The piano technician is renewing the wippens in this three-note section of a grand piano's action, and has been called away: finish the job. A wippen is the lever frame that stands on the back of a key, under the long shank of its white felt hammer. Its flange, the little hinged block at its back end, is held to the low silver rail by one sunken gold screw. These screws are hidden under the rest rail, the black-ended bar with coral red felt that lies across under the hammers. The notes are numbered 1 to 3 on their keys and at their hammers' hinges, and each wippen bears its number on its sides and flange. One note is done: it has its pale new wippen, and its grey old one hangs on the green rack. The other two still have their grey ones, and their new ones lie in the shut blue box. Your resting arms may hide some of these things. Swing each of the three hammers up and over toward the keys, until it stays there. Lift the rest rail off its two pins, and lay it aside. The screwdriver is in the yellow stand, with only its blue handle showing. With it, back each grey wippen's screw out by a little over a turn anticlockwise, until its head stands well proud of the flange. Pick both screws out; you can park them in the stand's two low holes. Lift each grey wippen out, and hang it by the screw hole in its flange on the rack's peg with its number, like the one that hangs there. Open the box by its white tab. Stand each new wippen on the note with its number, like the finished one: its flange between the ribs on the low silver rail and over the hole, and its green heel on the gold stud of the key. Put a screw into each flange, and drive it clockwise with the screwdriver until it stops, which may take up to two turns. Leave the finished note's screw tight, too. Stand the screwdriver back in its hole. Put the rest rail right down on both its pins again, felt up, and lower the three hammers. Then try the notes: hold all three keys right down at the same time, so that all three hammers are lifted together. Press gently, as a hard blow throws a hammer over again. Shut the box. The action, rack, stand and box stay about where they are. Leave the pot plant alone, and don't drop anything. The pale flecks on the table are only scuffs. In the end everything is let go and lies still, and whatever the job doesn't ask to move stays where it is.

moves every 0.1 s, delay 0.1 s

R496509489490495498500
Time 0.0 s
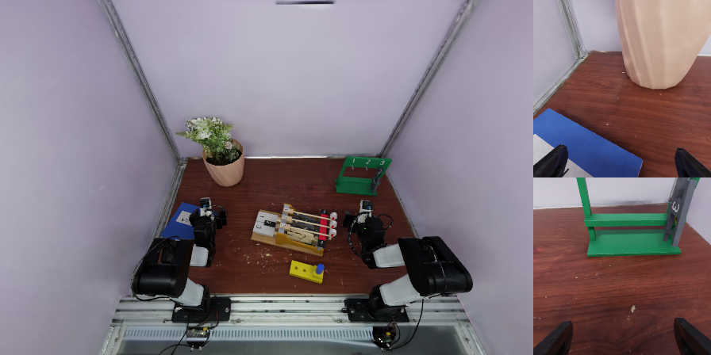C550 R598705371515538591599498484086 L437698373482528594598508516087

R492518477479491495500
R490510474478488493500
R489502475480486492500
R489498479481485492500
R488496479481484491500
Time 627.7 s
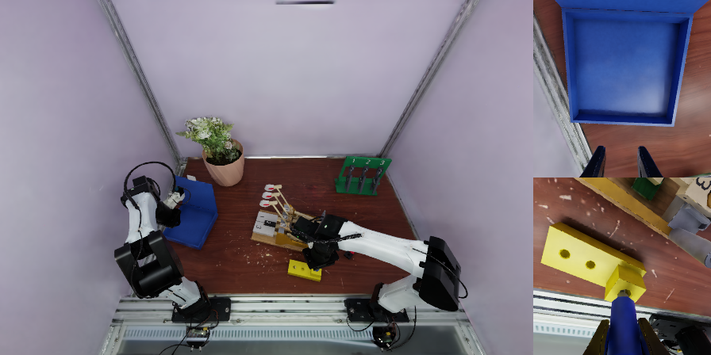C550 R544698312505600494596496528023 L410688351506598518596500470024

R499507503498500497490
R499507502
R499507502
R499506502
R499506502
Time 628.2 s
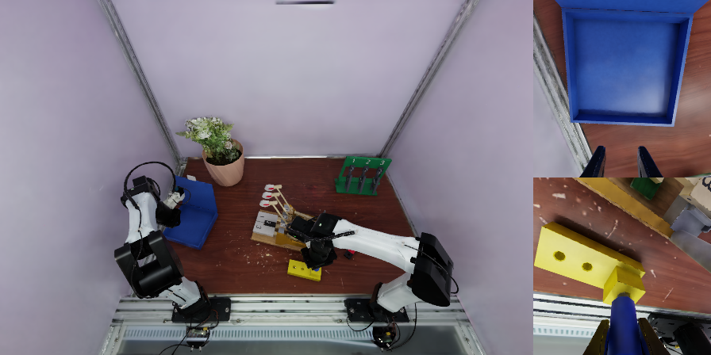C550 R544699312508599492596494528023 L410688351506598518596500470024

R499507502
R500506501
R500506501
R500506501
R500506501
R500506501
R499506501
R500506501
R501502500502499503490
R502499499505497507490
R502499498504497507490
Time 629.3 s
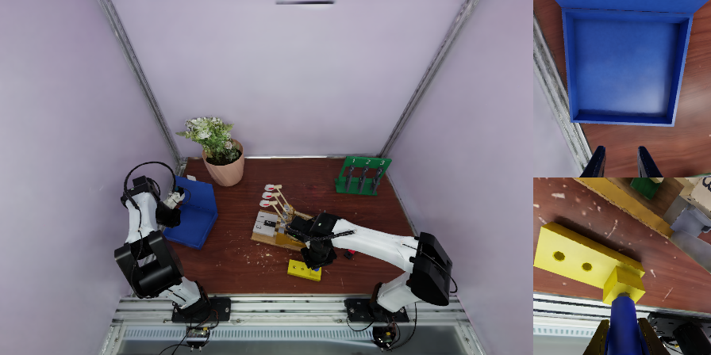C550 R544699312508599492596494528023 L410688351506598518596500470024

R500498499504497506490
R499499500502498504490
R499500500502498503490
R501502499501498502490
R502502497
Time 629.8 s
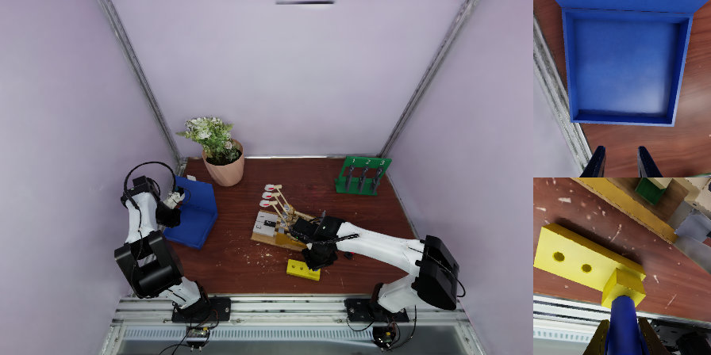C550 R544700313504600495596498529023 L410688351506598518596500470024

R503501497
R503499497
R504498497
R504498497
R503498497
R503498497
R503498497
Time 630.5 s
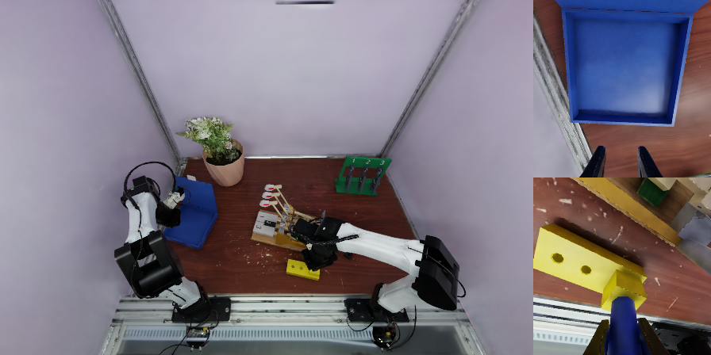C550 R543701313503600496595498530023 L410688351506598518596500470024

R503498498
R503498498
R502498498
R502499498
R502499498
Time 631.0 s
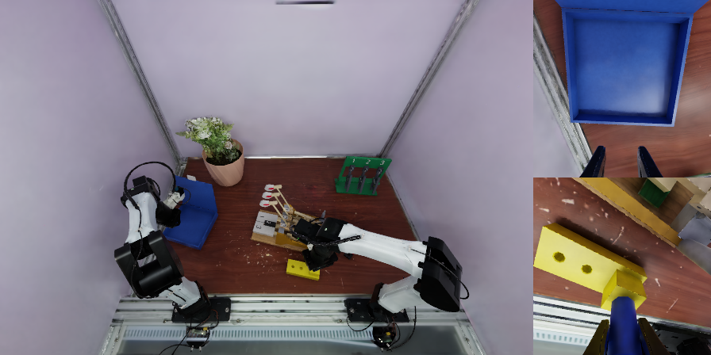C550 R543701313502600497595499531023 L410688351506598518596500470024

R502500499
R502500499
R502500499
R502500498
R501500498
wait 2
R502500499
R504500498
R505500497
R505500496
R505500496
R506500496
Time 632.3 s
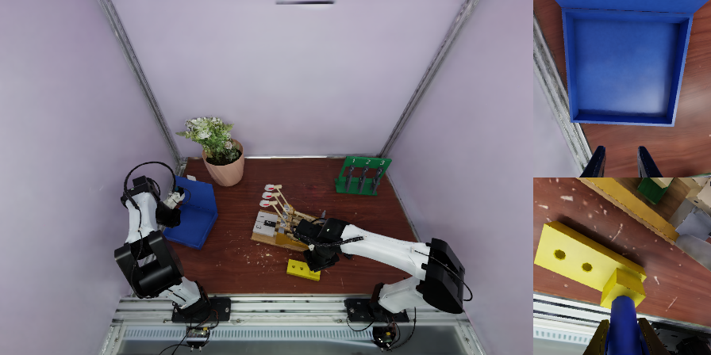C550 R544701312501600497595500531023 L409688351506598518596500470024

R506501495
R506501495
R505501496
R505501497
R504501498
